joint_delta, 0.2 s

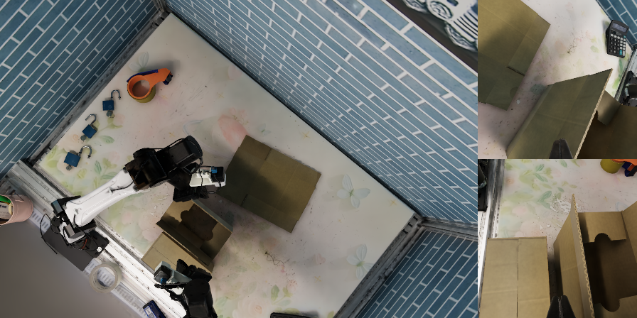R joints 47 70 70 -49 -20 -37, 186 -30 254, 18 69 -71, 98 -6 18, 0. L joints -22 119 128 -80 40 17, 374 38 255, -1 -69 -72, -72 -50 49, 0. Camera 445 -27 1355, 6 5 -100, 62 -79 0

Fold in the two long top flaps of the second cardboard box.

R498495481521495487500 L501481455547502500500
